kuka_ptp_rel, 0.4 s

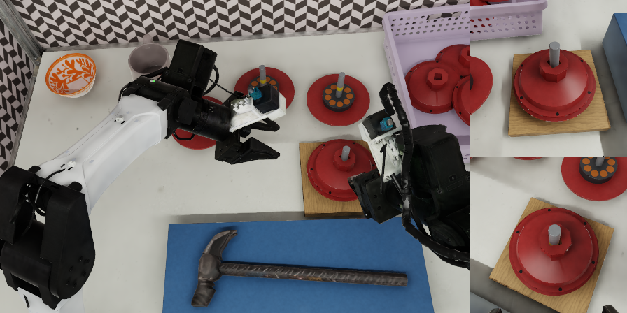R joints 27 74 51 -23 -1 -1, 326 -137 160, 61 32 -73, 47 -88 0, 60. L joints -21 116 92 -39 49 56, 393 22 149, 1 -81 -58, -100 -2 1, 51. Camera -3 -6 847, 46 11 -88, 6 -99 -10

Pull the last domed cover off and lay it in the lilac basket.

R: PTP_REL {A1 0.12, A2 0.13, A3 0.05, A4 0.10, A5 0.09, A6 0.09}
R: GRIP(60.3)
L: GRIP(50.8)
